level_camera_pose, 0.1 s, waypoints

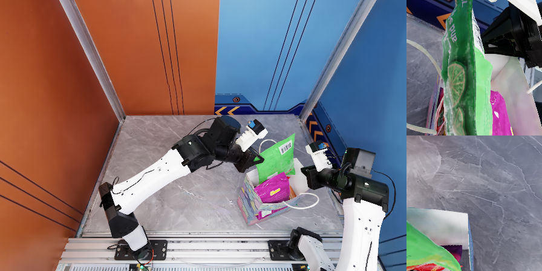R 366 616 348, -20 72 66, 96 0 28, 2. L 174 516 335, 87 48 11, 29 -32 -90, 10. Camera 879, -1 77 64, 100 1 0
R591654337480572566596500528002 L544629334587548511529468410010

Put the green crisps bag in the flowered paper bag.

R592654337480572566596501528000 L544632333587548511530468410000
